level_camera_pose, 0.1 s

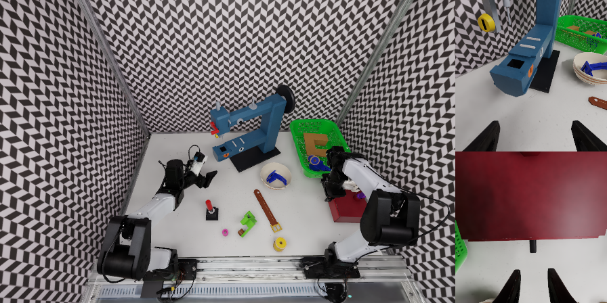R 423 785 388, 13 99 -3, -4 -2 -100, 32. L -97 715 484, 63 35 70, 74 1 -67, 74. Camera 884, -1 78 63, 100 2 0
R606696347513599497496498400032 L476679371563535570574501433074

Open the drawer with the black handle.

R608700347514599498496499400032
